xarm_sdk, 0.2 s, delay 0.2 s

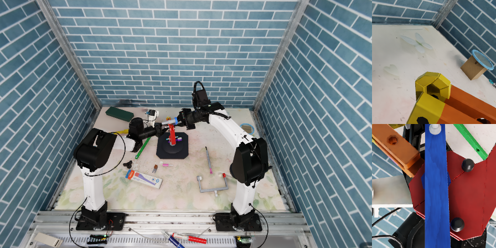R 384 -17 242, 17 78 -60, -80 -24 -54, 14. L 455 29 142, 50 -86 -11, -68 -47 57, 13. Camera -151 -63 861, 65 -1 -76, 0 -100 1
right.set_servo_cartesian([383.9, -16.6, 242.4, -137.8, 36.2, -45.0])
right.set_gripper_position(125)
left.set_servo_cartesian([454.5, 29.1, 142.4, 101.2, -54.7, 20.8])
left.set_gripper_position(117)

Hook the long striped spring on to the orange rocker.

right.set_gripper_position(0)
left.set_servo_cartesian([452.9, 28.2, 138.2, 102.5, -53.5, 19.3])
left.set_gripper_position(0)
